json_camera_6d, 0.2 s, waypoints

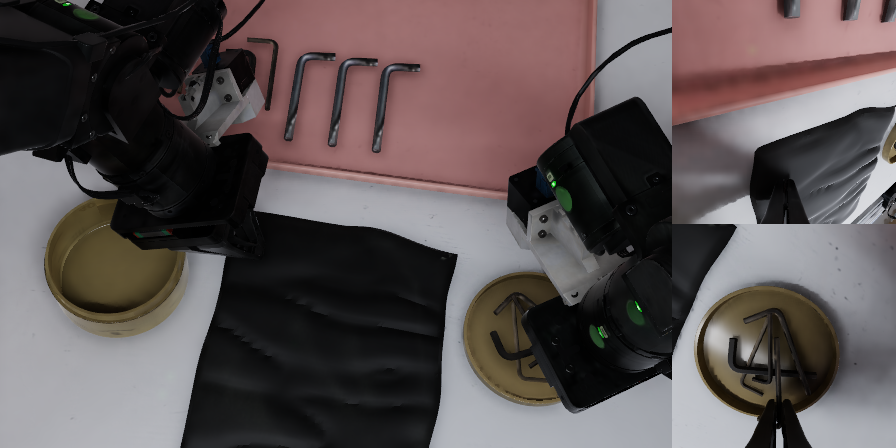R 163 92 704, -11 34 93, 90 -36 24, 3. L -63 14 751, 47 48 75, 87 -8 -49, 0. Camera 701, 3 -44 -90
{"right": {"position": [0.163, 0.092, 0.704], "rotation": [-0.417, -0.870, 0.264, 0.902, -0.361, 0.237], "gripper": 0.003}, "left": {"position": [-0.063, 0.014, 0.751], "rotation": [0.179, -0.876, 0.449, 0.867, -0.075, -0.493], "gripper": 0.000}}

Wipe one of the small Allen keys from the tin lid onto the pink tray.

{"right": {"position": [0.162, 0.077, 0.678], "rotation": [-0.415, -0.876, 0.247, 0.902, -0.360, 0.238], "gripper": 0.000}, "left": {"position": [-0.064, 0.015, 0.756], "rotation": [0.178, -0.876, 0.449, 0.870, -0.073, -0.488], "gripper": 0.000}}
